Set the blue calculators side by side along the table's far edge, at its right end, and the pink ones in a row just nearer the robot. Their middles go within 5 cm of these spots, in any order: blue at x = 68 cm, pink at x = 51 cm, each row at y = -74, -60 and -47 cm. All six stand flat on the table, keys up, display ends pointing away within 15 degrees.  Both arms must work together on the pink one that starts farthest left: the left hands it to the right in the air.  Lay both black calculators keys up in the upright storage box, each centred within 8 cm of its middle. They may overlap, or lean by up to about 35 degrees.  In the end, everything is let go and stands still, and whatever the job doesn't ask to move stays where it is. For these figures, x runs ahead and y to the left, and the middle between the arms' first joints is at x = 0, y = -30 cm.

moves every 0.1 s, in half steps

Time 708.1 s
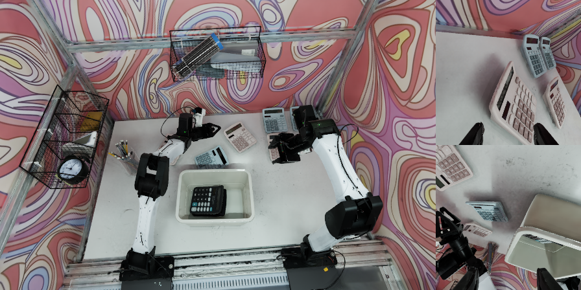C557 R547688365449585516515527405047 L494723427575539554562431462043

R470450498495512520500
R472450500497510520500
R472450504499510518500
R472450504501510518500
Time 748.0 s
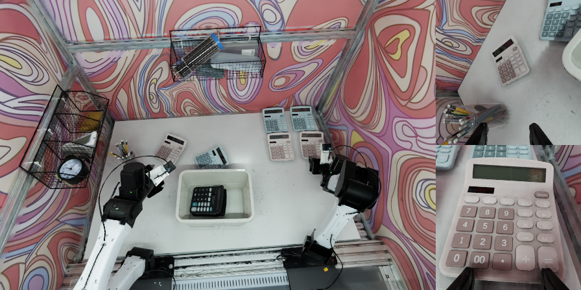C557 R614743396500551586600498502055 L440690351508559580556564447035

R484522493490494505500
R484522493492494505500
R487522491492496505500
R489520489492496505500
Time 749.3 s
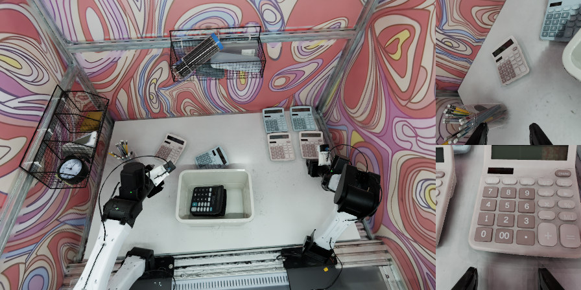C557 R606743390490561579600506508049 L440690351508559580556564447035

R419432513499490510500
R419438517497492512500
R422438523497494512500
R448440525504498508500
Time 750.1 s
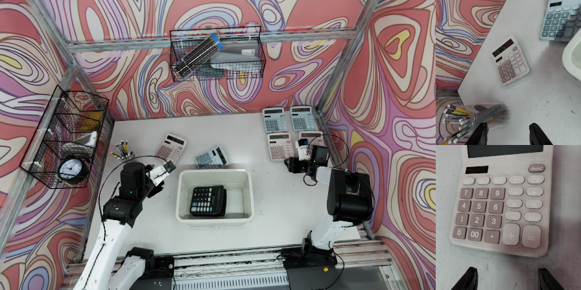C557 R579740390469571563595524519049 L440690351508559580556564447035

R448438533506500504500
R444440531504502506500
R428438534502498508500
R446442533506500506500
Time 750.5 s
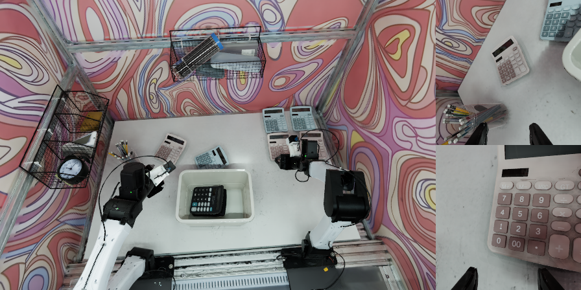C557 R568737390463574556593531521049 L440690351508559580556564447035

R446450531502502506500
R438458528498502508500
R420458529495498510500
R438462528500500506500
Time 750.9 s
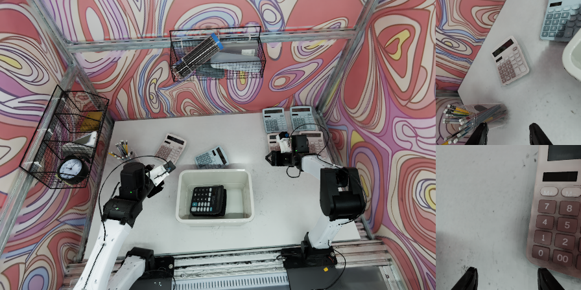C557 R556735391457576549590537522049 L440690351508559580556564447035

R440464526498502508500
R436464526498502508500
R418460529495500510500
R434460526502500508500
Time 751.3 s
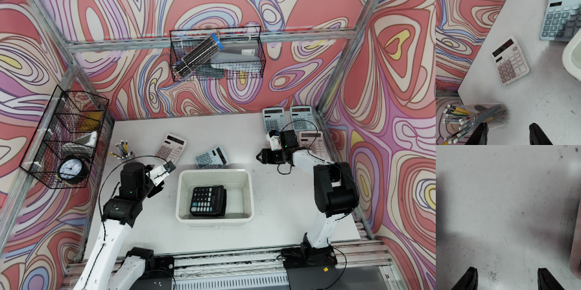C557 R545735391453578540588542521049 L440690351508559580556564447035

R434460524502500508500
R430462524499502510500
R412460527497500512500
R426460526501500510500
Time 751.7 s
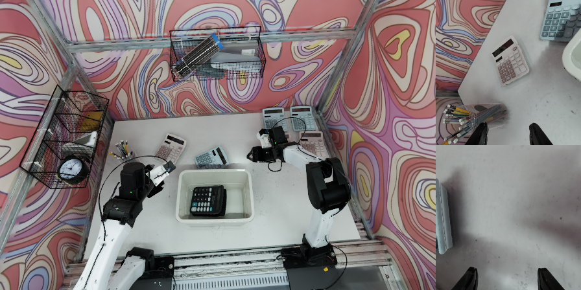C557 R534734392450580533586546519049 L440690351508559580556564447035

R427460522501500512500
R427460520499500512500
R417458521501500512500
R423458519503500512500
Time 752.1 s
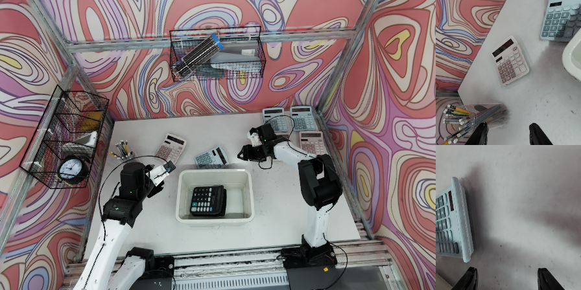C557 R523734391447580526585551517049 L440690351508559580556564447035

R435462518505500510500
R447466523507502510500
R452468525507502508500
R456468525509502509500
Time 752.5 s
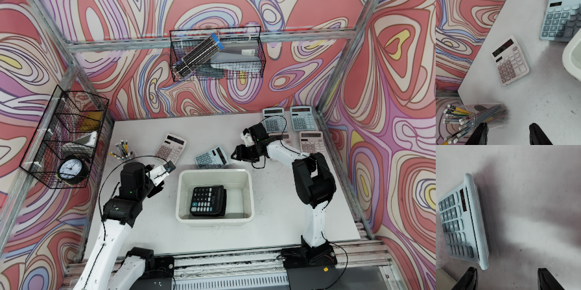C557 R517734391445580522583553515049 L440690351508559580556564447035

R460464526511502509500
R464462526513502509500
R464462526513502509500
R464462528516500507500
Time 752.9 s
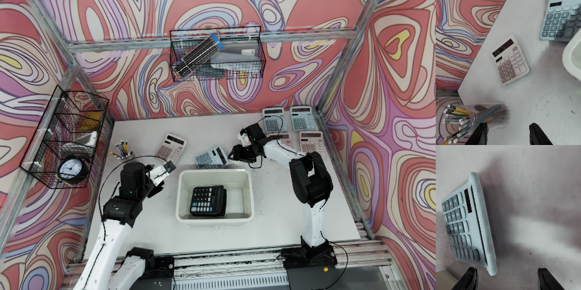C557 R514735390444580521583554514049 L440690351508559580556564447035

R464462526516500507500
R468462526516500507500
R476462527516502507500
R480462529516502507500
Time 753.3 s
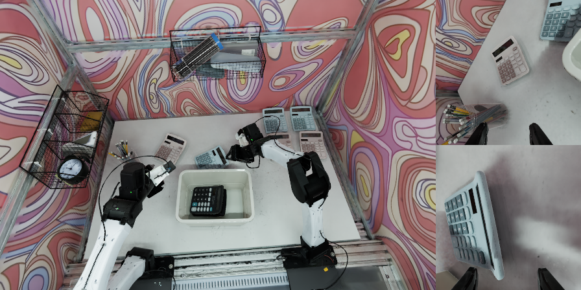C557 R511735390444580520583554514049 L440690351508559580556564447035

R482462527516502507500
R482462529518502507500
R482462527518502507500
R484464527518500507500
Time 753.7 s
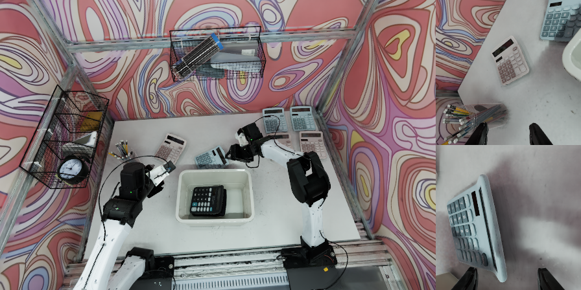C557 R511734391443580520582555514049 L440690351508559580556564447035

R489468523516500505500
R493474518512500503500
R497482510508500502500
R502488504
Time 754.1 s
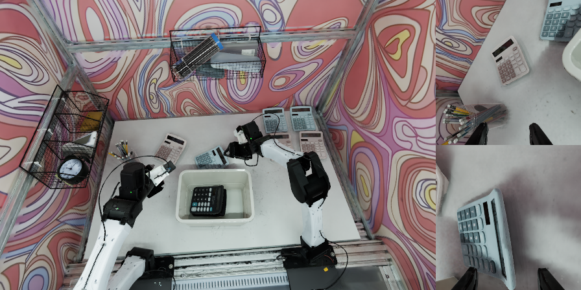C557 R509731394441577525581556517049 L440690351508559580556564447035

R502490502
R504492500
R504492498
R504494498
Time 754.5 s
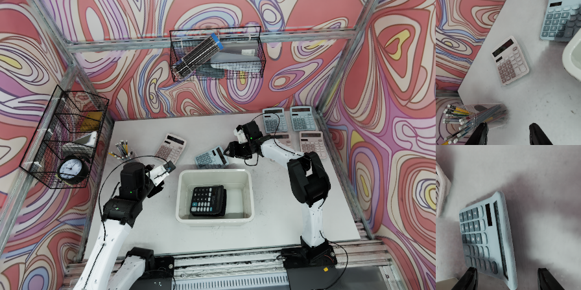C557 R509730394441577526581556517049 L440690351508559580556564447035

R504498498
R504504498
R504506496
R504508496
R504508496
R502508496
R502506496
R502506498
R502504498
R502504498
R502504498
